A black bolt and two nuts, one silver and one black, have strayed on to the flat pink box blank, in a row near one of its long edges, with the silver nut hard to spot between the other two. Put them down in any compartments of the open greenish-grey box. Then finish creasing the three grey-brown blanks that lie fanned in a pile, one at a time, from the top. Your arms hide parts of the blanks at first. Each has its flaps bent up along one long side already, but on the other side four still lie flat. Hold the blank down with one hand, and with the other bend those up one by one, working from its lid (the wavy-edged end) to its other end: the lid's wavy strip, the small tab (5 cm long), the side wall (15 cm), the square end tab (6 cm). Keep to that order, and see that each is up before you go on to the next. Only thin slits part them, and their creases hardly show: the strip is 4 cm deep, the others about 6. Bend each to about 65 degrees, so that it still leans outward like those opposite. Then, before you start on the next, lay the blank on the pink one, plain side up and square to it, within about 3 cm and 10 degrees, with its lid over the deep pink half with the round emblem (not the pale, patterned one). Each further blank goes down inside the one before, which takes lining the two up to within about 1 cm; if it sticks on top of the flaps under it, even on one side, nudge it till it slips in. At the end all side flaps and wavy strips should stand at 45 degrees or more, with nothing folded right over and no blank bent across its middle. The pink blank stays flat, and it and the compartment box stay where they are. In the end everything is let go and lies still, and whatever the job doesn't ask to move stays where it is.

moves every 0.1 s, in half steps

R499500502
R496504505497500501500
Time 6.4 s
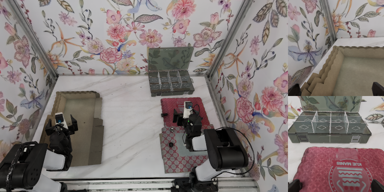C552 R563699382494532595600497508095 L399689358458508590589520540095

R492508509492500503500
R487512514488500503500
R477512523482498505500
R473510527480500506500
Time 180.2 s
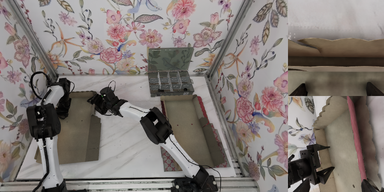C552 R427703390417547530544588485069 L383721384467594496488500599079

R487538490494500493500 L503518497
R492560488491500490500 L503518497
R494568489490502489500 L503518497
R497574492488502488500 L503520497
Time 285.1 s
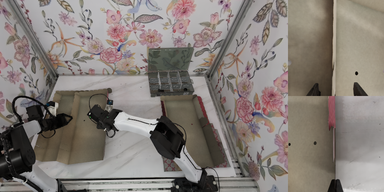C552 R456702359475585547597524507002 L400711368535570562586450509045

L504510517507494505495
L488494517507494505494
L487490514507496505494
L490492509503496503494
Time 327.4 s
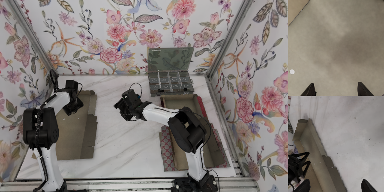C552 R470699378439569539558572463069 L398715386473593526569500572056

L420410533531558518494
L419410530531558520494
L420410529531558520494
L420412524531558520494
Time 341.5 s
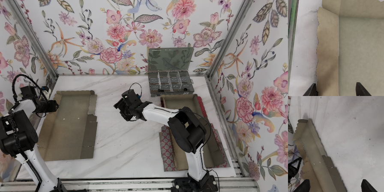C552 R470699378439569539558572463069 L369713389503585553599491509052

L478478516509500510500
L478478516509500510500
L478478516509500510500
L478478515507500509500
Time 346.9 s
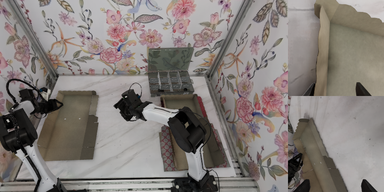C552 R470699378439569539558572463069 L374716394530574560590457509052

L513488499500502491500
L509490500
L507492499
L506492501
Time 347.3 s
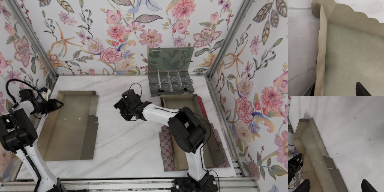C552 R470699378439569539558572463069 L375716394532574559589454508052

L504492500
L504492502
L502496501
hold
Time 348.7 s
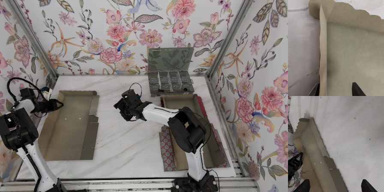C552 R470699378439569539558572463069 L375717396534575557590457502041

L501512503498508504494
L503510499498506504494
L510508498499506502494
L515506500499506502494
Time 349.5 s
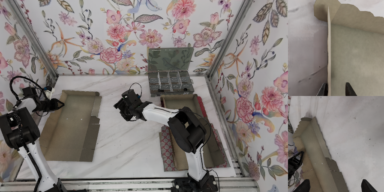C552 R470699378439569539558572463069 L379718397536575555591458498024

L561504509499512502494
L568506510499514502494
L567504507499512502494
L562502507501510503494
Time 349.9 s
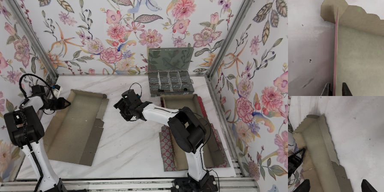C552 R470699378439569539558572463069 L389719399541575551590457491015

L560500508501510503494
L554496510503508503495
L537492510503506503495
L532492507505504504495
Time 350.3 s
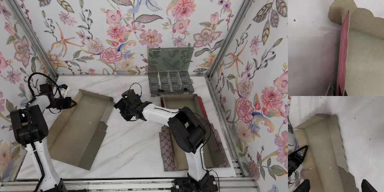C552 R470699378439569539558572463069 L398720401544575549589457487006

L525492507503504503495
L525492507503502503500
L525490507504502506500
L517490505504502506500
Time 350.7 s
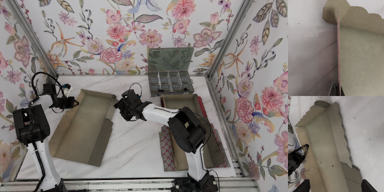C552 R470699378439569539558572463069 L402720401545575548589456485002

L514490504504502506500
L512492503504500506500
L507492503502500505500
L512492503502500505500
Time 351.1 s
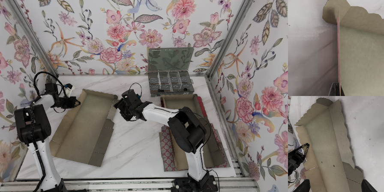C552 R470699378439569539558572463069 L404720402546575547588456483002

L514492504504502506500
L509492504504500506500
L506492502504500506500
L499492502502498505500
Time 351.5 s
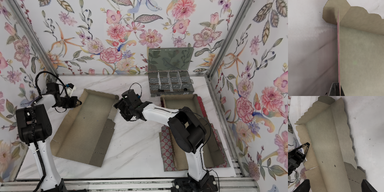C552 R470699378439569539558572463069 L406720402547575547588456482002

L497492501502498505500
L497492501502498505500
L497492501502498505500
L497492501502498505500
L497492501
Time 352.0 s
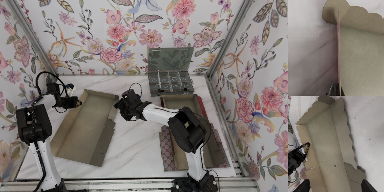C552 R470699378439569539558572463069 L406720402546576547589457483002

L497488501
L497488501
L497488503
L497492503
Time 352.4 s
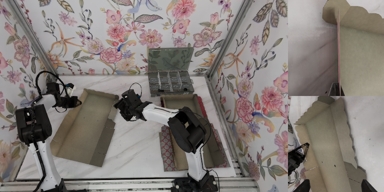C552 R470699378439569539558572463069 L406719402545576548589458483002

hold
hold
hold
L499500502502500501522
L499500502500500500522
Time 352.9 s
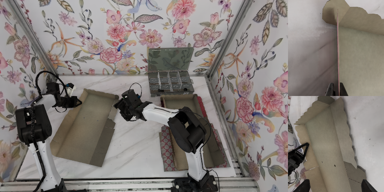C552 R470699378439569539558572463069 L406719402545576548589458483008

L499500502500500500514
hold
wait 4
L492478499
L484456497
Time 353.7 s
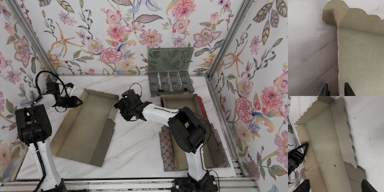C552 R470699378439569539558572463069 L406719402544576548589458483022

L484426491497492501500
L485406485497484503500
L493410475491472505540
L500428474487460505540
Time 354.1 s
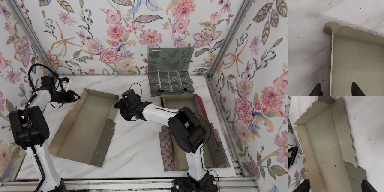C552 R470699378439569539558572463069 L403703402538576552592461490051

L506468472481452505539
L513506471474448504518
L511526474472444505510
L505528478475442507500
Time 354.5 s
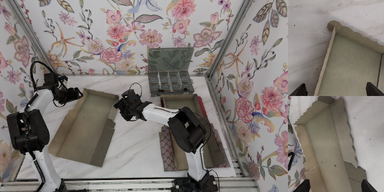C552 R470699378439569539558572463069 L406699399526581552592463511079

L500518480479440508500
L497508481483438510500
L497504481484438511500
L499508478482438512500
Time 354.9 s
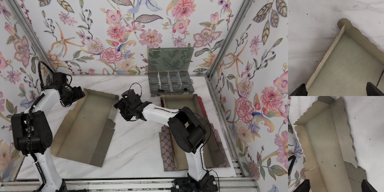C552 R470699378439569539558572463069 L409699397508586550586469540080

L498514471478438510500
L496516468478438510500
L495510472479436513500
L494510473479436513500
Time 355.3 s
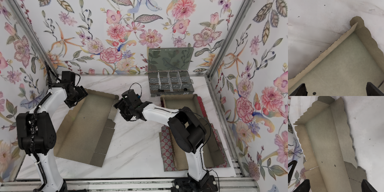C552 R470699378439569539558572463069 L412697395492590544573476564080

L495516472477436512500
L495534467473438512500
L491550461467438512500
L492556457464438513500
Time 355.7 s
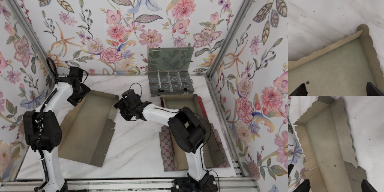C552 R470699378439569539558572463069 L414695395479591535554481582080

L490562457466438514500
L492568453467440516500
L489564454470456513500
L485562459473466512500
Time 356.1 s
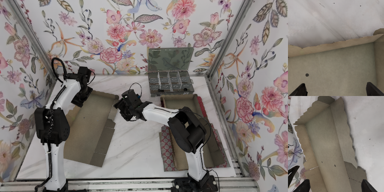C552 R470699378439569539558572463069 L416699392471593521533489594080

L483556464477476512500
L484552476480480511500
L485554478482484512500
L485556478482486512500
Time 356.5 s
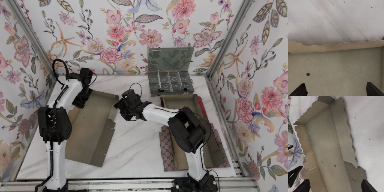C552 R470699378439569539558572463069 L415702392468593516524491597080

L486558477480488511500
L488556477480488511500
L489550480483492510500
L490544478483494510500
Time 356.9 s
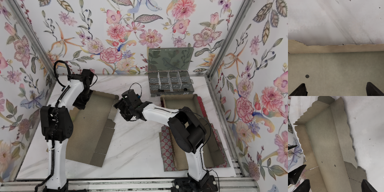C552 R470699378439569539558572463069 L415705392467593513520493598080

L490536478483496510500
L490536478483498510500
L490536478483498510500
L491538476483500510500
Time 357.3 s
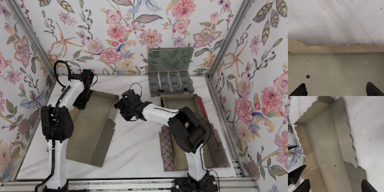C552 R470699378439569539558572463069 L415706391466593511519495598080

L492534479486500507500
L493522486491500505500
L496510489494500504500
L496506494
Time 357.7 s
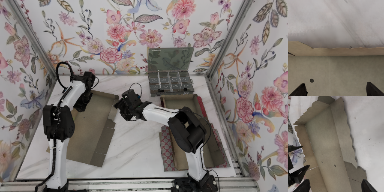C552 R470699378439569539558572463069 L414709389463593507519500598080

L498506495
L501504498
hold
hold
R490484513508504512500 L493530501
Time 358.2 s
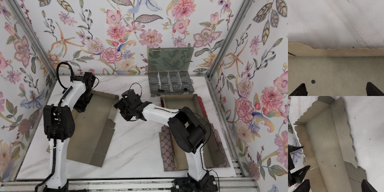C552 R470699378439569539558572463069 L413709389463593506519501598080

R480470526516508522500 L485558500
R480468526518510523500 L483560504
R474460535522512529500 L487548514507500499500
R471452542526516535500 L489536526510500498500
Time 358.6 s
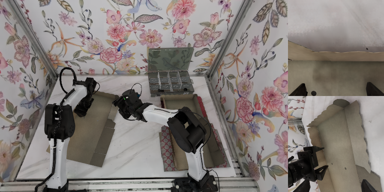C552 R467694382433559546549581467069 L413719386462593503518504598080

R473474536527518533500 L490536524510500498500
R479504524522518529500 L492540518507500499500
R485530513516516524500 L494530513
R489534510512516523500 L494518513
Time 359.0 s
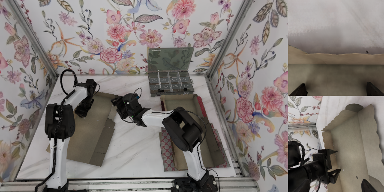C552 R464697384430546555537589472069 L412722388462593504518503598080

R494542504509514515500 L493518510
R497552497505510509500 L493518512
R499550493502506505500 L493518512
R502554490497504497500 L493518512
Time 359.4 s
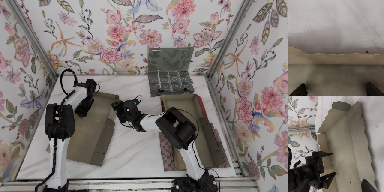C552 R463705383431544557534590472069 L412722388462593504518503598080

R507550490492502492500 L493518512
R507546488491500490500 L493518512
R508548486490500487500 L493518512
R506554485490500487500 L494518508
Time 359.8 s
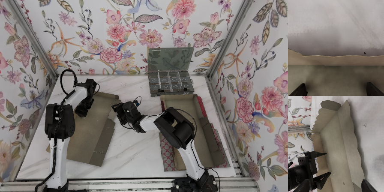C552 R464708383432547557536589470069 L412722388462592506518502598080

R504554486490500487500 L495518507
R503548488491500490500 L496516505
R497534492493500491500 L497516503
R488522497496500494500 L497516503
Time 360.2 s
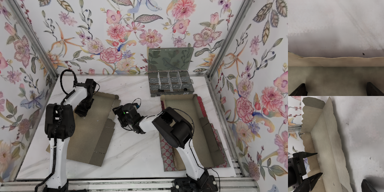C552 R464714381434552554540585467069 L412722389462592506518501598080

R483516499 L497516503
R483508499 L497516501
R489506500501500498500 L497516501
R495506502 L497516501
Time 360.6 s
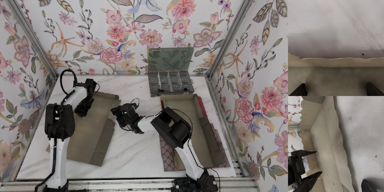C552 R462715381433552553541585467069 L412722389462592506518501598080

R497506503 L497516501
R497506503 L497516501
R497506503 L497516501
R497506503 L497516501
R498506504 L497516501
R500506500 L497516501
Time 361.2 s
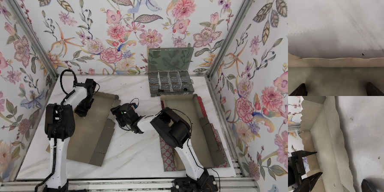C552 R461715381433552554540585467069 L412722389462592506518501598080

R503506499 L497516501
R503506499 L497516501
R503506499 L497516501
R503506499 L497516501
R503506499 L497516501
R503506499 L497516501
R499506502 L497516501
R493506506 L497516501
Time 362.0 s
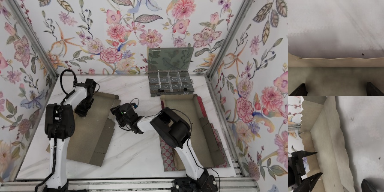C552 R461715382434552554540586468069 L412722389462592506519501598080

R492506509500500500500 L497516501
R490506509 L497516501
R491506505 L497516501
R493506506500500500500 L497516501
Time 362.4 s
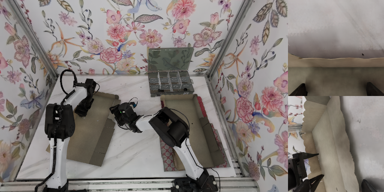C552 R459715383433551555540586468069 L412722389462592507518501598080

R491506505 L497516501
R491506507 L498516499
R489506506 L499516497
R489506506499498502500 L501516498
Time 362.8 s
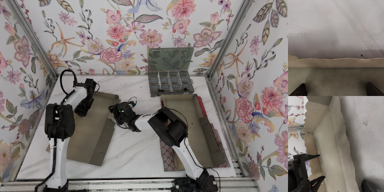C552 R458715385433550555539587469069 L412722389462592507518500598080

R493498501 L501516498
R496488498501498503500 L501516498
R495482496 L501516498
R493478495501498503500 L501516498
R492472494502498505500 L499516497
R487466494504498506500 L501516498
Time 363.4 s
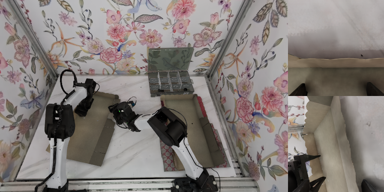C552 R457715385433549556539587469069 L412722389462592507518500598080

R489466495504496506500 L501516498
R489466495502496505500 L501516498
R490466498502498505500 L499516497
R492466499502498505500 L499516497
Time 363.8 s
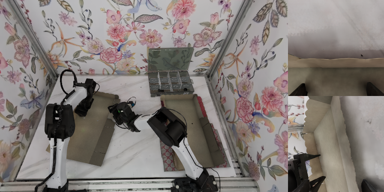C552 R457715385433550555539587469069 L412722389462592507518500598080

R492466499502498505500 L499516497
R492466499504498506500 L501516498
R492468499504498506500 L501516498
R492468499504498506500 L499516497
R494468499504498506500 L501514498
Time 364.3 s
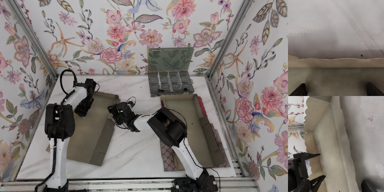C552 R456714384433550555539587469069 L412722389462592507518500598080

R495470502504498506500 L501514498
R497480503 L499516497
R499492502 L499516497
L499516497
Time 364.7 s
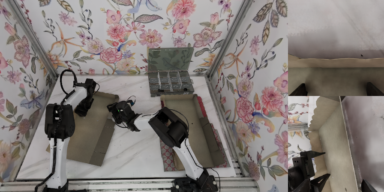C552 R456711384432548555538588471069 L412722389462592507518500598080

L501516498
R496494505 L499516497
R492488508503500503500 L501514498
R487486510504500506500 L501514498
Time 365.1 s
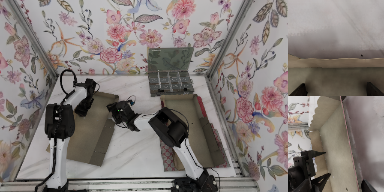C552 R455710385431547555537588471069 L412722389462592507518500598080

R484486513504500506500 L501514498
R484490511 L501516498
R490496509 L501516498
R494508504 L501516498
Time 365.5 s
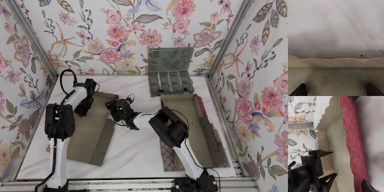C552 R454706386430544556535590473069 L412722389462592507518500598080

R497514501 L499516497
R497514501 L501516498
R497516501 L501516498
R497514501 L501516498
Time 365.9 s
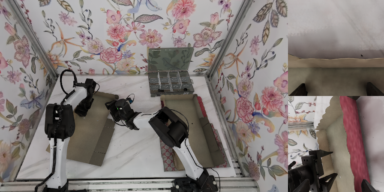C552 R453706386430544556535590473069 L412722389462592507518500598080

R497516501 L501516498
R499516502 L499516497
R500518500 L499516497
R501516498 L501516498
